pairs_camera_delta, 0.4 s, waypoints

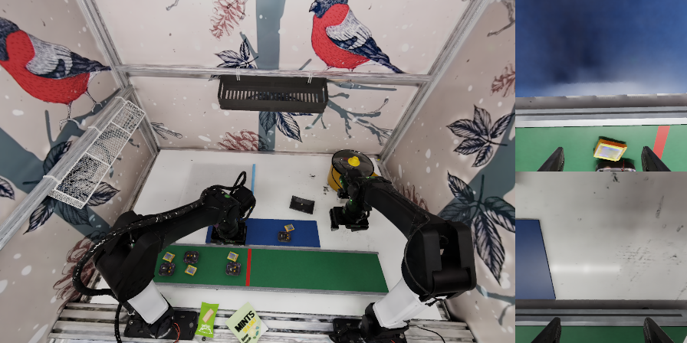R 302 201 794, -1 66 75, 100 4 -1, 64. L -92 241 767, -1 65 76, 100 5 -3, 63. Camera 809, 1 -66 -75

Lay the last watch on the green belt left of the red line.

R: position x=+0 y=+0 z=+0 grip=+1 | L: position x=+57 y=-9 z=+9 rotation rx=-0.8 ry=-1.1 rz=-0.6 grip=+1
